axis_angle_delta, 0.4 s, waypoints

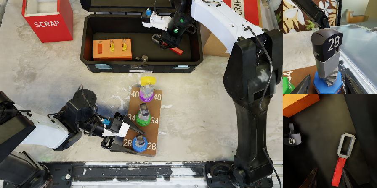R 456 -96 64, 10 24 -97, 93 -38 1, 38. L 92 9 101, -37 -92 -15, -93 38 1, 57. Camera 4 9 721, 35 -2 -94, -1 -100 2

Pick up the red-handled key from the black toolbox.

right position: 1.2 -3.3 -1.4; rotation: -0.81 0.36 0.47 4.0; gripper: 3.8
left position: 0.0 0.0 0.0; rotation: -0.71 -0.55 -0.44 0.6; gripper: 5.8
